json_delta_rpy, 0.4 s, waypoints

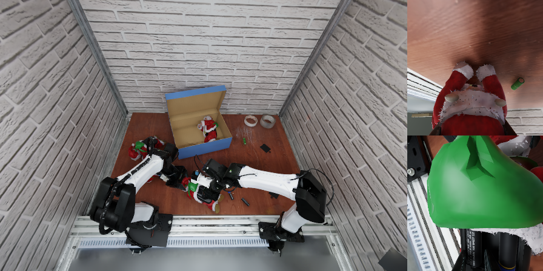R 115 60 96, -16 44 -89, 90 -30 -31, 20. L 163 161 91, -13 -56 -82, 97 -24 0, 47. Camera -135 83 886, 61 1 -79, 7 -100 4

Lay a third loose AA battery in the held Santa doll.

{"right": {"position": {"x": 23.2, "y": -15.6, "z": 26.1}, "rotation": {"roll": 0.3, "pitch": -3.2, "yaw": 0.8}, "grip": 0.23}, "left": {"position": {"x": -0.1, "y": -0.1, "z": 0.0}, "rotation": {"roll": 0.0, "pitch": 0.0, "yaw": -0.1}, "grip": 0.46}}
